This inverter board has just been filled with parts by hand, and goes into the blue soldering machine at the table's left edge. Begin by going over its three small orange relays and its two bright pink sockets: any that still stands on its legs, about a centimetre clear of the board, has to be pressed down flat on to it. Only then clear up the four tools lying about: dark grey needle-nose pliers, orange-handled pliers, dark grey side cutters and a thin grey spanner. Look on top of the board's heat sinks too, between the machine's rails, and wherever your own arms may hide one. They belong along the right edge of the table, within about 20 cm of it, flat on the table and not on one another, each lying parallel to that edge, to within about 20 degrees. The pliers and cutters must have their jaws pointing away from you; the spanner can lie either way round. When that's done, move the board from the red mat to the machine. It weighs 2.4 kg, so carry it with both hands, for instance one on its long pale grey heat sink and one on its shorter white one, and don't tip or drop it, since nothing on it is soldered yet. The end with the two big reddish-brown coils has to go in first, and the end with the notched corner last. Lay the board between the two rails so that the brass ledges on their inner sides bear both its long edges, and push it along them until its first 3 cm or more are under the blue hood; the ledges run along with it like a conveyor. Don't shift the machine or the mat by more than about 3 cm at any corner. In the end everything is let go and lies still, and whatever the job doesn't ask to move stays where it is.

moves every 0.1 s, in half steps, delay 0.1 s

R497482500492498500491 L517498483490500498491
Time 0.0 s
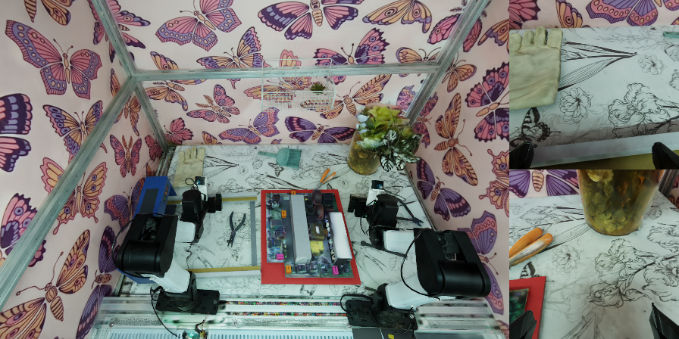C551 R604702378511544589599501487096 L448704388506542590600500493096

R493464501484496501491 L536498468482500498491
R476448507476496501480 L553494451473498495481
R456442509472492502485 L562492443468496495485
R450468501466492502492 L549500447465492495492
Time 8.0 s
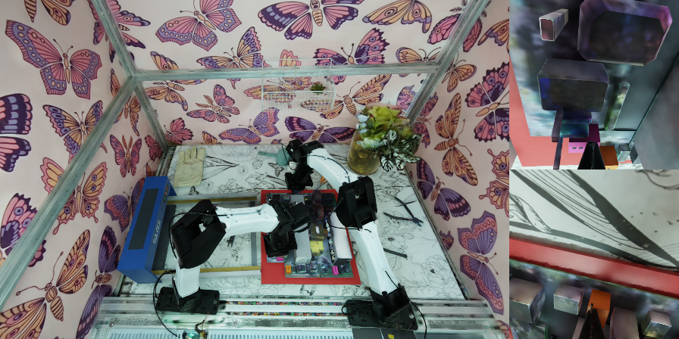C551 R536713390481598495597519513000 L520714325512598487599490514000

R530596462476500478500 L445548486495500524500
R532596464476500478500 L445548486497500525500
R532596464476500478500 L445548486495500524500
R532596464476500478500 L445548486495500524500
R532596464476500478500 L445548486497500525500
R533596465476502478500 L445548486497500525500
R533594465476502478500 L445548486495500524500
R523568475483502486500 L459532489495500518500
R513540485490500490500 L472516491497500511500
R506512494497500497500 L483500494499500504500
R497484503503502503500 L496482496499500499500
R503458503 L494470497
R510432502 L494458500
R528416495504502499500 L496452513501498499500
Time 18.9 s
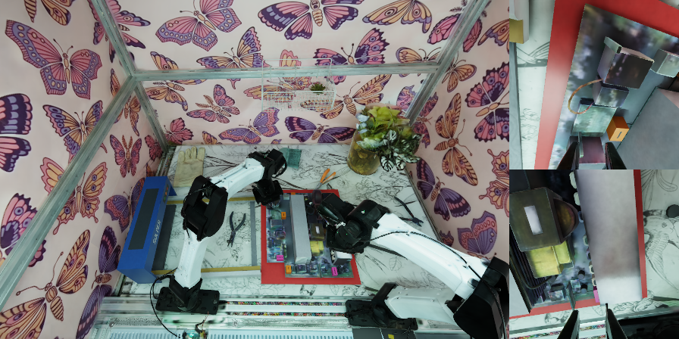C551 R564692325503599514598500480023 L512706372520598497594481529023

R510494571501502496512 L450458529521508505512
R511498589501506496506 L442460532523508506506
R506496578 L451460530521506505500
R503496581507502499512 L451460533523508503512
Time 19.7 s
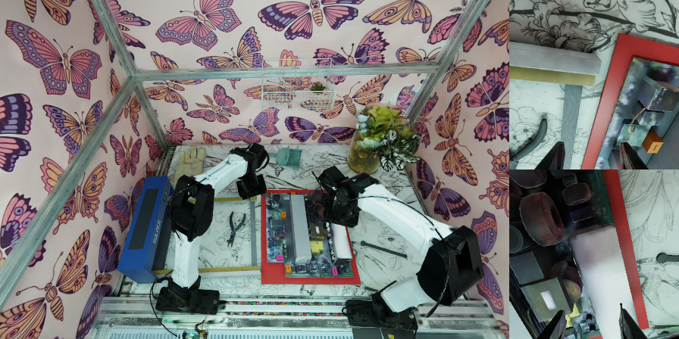C551 R567692347508599515595497470046 L496703379515599505596484521046

R509498586507506499511 L451458533524508505512
R510500602507508499507 L444458537525508506507
R507502582504506499500 L453458535524508505500
R509502581504506499512 L451458536524508505512
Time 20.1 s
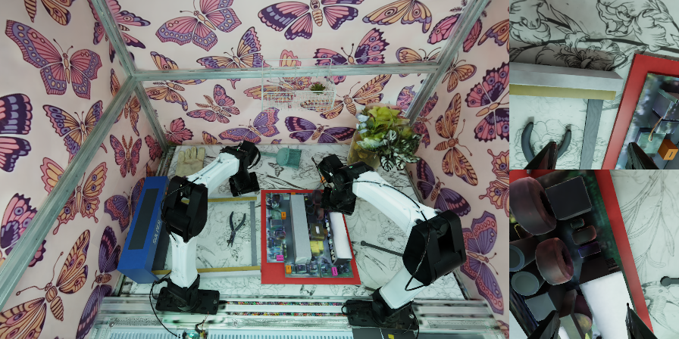C551 R568692359509598517594497465057 L489702383513599510597485517058

R510500585504506499511 L453460537525510506512
R514502598506508497506 L444460540525508506506
R513504577503506497500 L453460535524506505500
R513508574501506496505 L453458537525508506505
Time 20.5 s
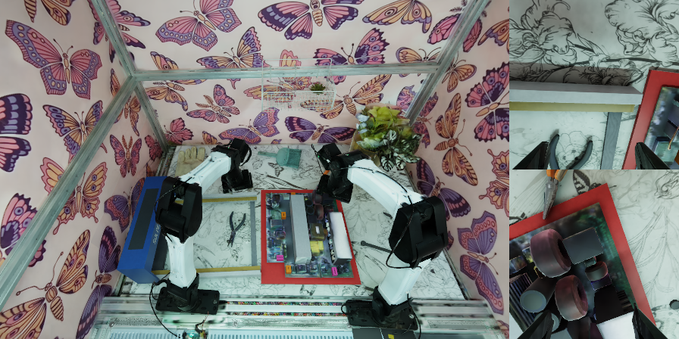C551 R569692373510598519592498460067 L481701387512598515598486513069

R513506579503508497505 L451456539527508507505
R516506594503510497500 L446454542527510507500
R517510572501508496500 L451456536524506507500
R519512568499510496500 L451456536524508507500
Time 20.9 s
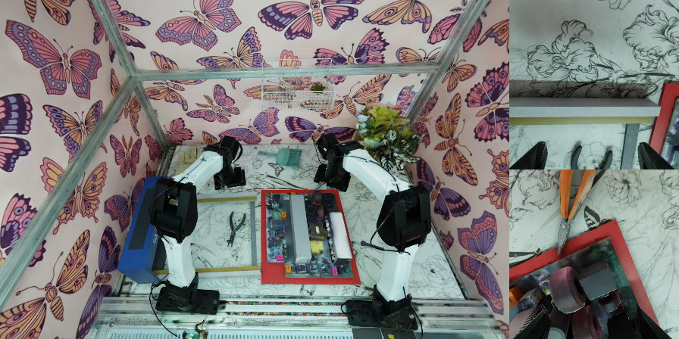C551 R570693386511597522590500456072 L474700391510597521599488509074

R517512570499510496500 L451456536525508509500
R520512587500512497500 L444456540527508507500
R520516567499512496500 L453456537524506507500
R522526560497512497500 L451454539525508509500
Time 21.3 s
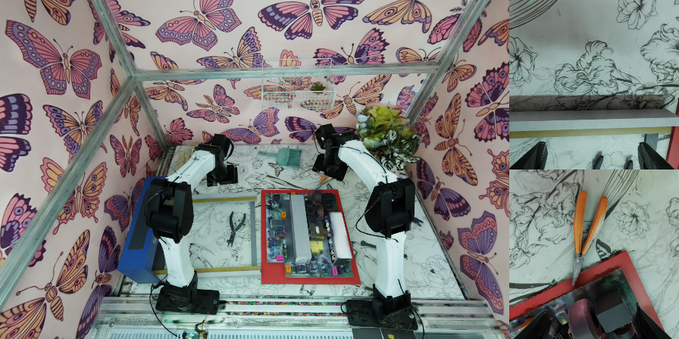C551 R571693398513596525588501452072 L466699395508596526599491506074

R522532554496512496500 L454454539525508509500
R519536560497512497500 L454452539527508507500
R520538553497512497500 L457452536527506507500
R519532531494510497500 L467454529523506506500
